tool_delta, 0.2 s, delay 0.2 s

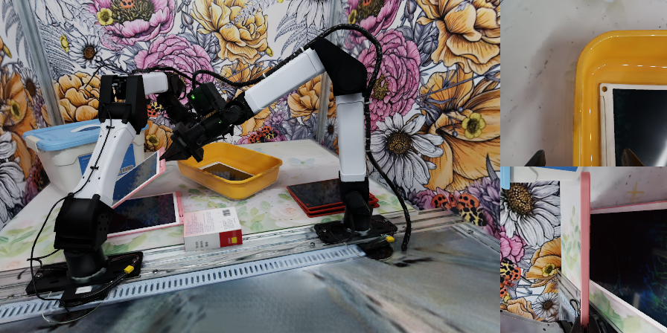R -227 252 667, -85 52 -2, 51 85 15, 5. L -208 282 990, 41 83 38, 73 -5 -68, 54. Camera 411, 0 39 92, 100 0 0

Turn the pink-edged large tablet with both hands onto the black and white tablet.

R498504503499498501495 L496499504500498499501
